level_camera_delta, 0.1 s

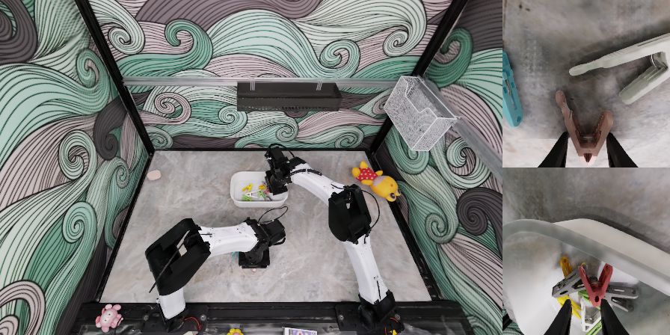R 89 818 592, -21 92 34, 31 39 -87, 28. L 16 859 281, 0 100 0, 100 0 2, 37. Camera 872, 1 76 65, 100 -1 0

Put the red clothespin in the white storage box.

R509515487492500495510 L498502497499501502483
